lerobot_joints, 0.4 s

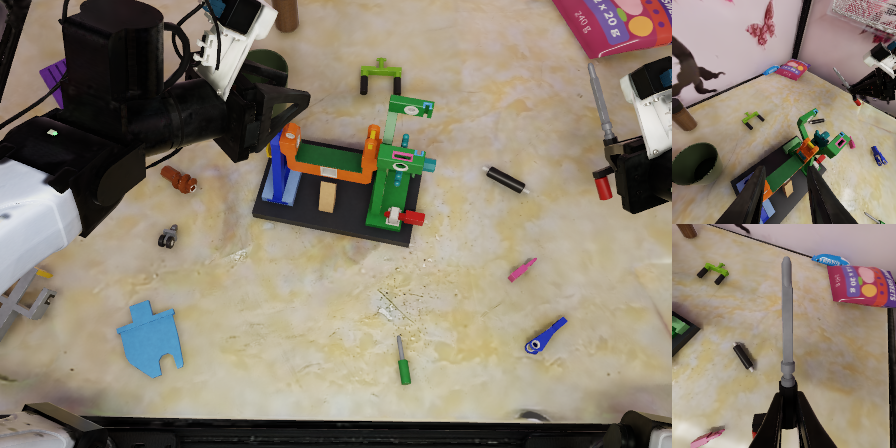R joints -11 72 46 -22 -17 -25, 345 -317 145, 69 17 -70, 33 -94 10, 14. L joints -22 81 59 -7 30 5, 360 72 240, 53 -74 -41, -76 -63 15, 37. Camera -2 12 712, 41 1 -91, 1 -100 -1
{"right_j1.pos": -10.8, "right_j2.pos": 71.6, "right_j3.pos": 46.0, "right_j4.pos": -22.1, "right_j5.pos": -17.2, "right_j6.pos": -25.4, "right_grip.pos": 16, "left_j1.pos": -21.8, "left_j2.pos": 80.6, "left_j3.pos": 59.4, "left_j4.pos": -6.6, "left_j5.pos": 30.4, "left_j6.pos": 4.5, "left_grip.pos": 41}

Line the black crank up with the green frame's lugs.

{"right_j1.pos": 0.7, "right_j2.pos": 73.8, "right_j3.pos": 49.0, "right_j4.pos": -3.6, "right_j5.pos": -28.0, "right_j6.pos": -29.9, "right_grip.pos": 0, "left_j1.pos": -36.4, "left_j2.pos": 86.5, "left_j3.pos": 63.9, "left_j4.pos": 16.7, "left_j5.pos": 12.4, "left_j6.pos": -21.6, "left_grip.pos": 35}
